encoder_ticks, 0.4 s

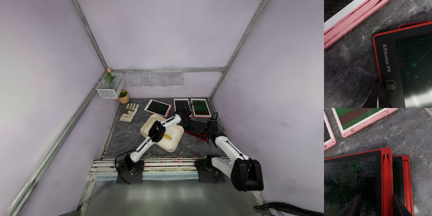R joints -1 61 28 -20 10 27, 276 -337 82, 59 -19 -79, -47 -87 -15, 45. L joints -52 152 137 -51 -2 -14, 375 -165 14, 25 -29 -92, -62 -78 8, 0. Camera -110 62 879, 63 -1 -78, -1 -100 0
2038,2737,2368,1824,2166,2352,45,1452,3778,3608,1463,2021,1891,0

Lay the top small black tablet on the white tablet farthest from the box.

1971,2825,2569,1635,1967,2392,45,1442,3805,3607,1458,2041,1893,0
